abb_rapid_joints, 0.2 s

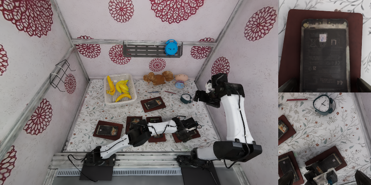R joints -8 82 98 -84 -1 11, 290 -338 287, 39 -5 -92, -29 -95 -7, 91. L joints -72 149 129 -41 0 -2, 186 -282 25, 15 -46 -87, -95 -32 0, 91. Camera -135 67 876, 64 -1 -77, 1 -100 2
T_ROB_R: MoveAbsJ [-7.9,82.0,97.8,-84.3,-1.0,10.9], vmax, fine, tool0;
T_ROB_R: g_MoveTo 91.3;
T_ROB_L: MoveAbsJ [-72.1,149.1,129.4,-41.3,-0.3,-1.6], vmax, fine, tool0;
T_ROB_L: g_MoveTo 91.4;

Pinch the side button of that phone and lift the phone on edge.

T_ROB_R: g_MoveTo 91.8;
T_ROB_L: MoveAbsJ [-72.2,150.0,130.2,-42.0,-0.1,-1.7], vmax, fine, tool0;
T_ROB_L: g_MoveTo 91.5;
